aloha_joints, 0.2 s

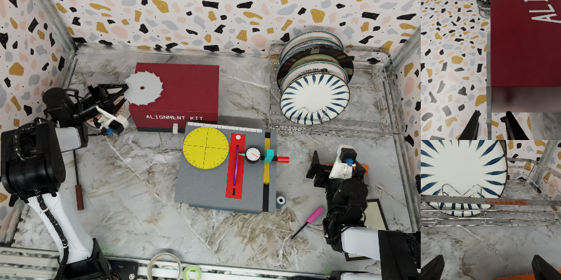R joints 3 88 10 61 8 -1, 351 -310 88, 96 -9 -26, -8 -100 5, 93. L joints 18 126 63 59 72 94, 488 305 138, 60 -80 0, 0 0 -100, 29. Camera -7 22 887, 43 2 -90, 8 -100 1
[0.322, 2.199, 1.093, 1.027, 1.259, 1.636, 0.31, 0.055, 1.535, 0.177, 1.067, 0.137, -0.020, 1.00]

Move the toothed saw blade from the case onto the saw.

[0.322, 2.199, 1.093, 1.028, 1.259, 1.635, 0.00, 0.055, 1.535, 0.177, 1.067, 0.137, -0.020, 1.00]
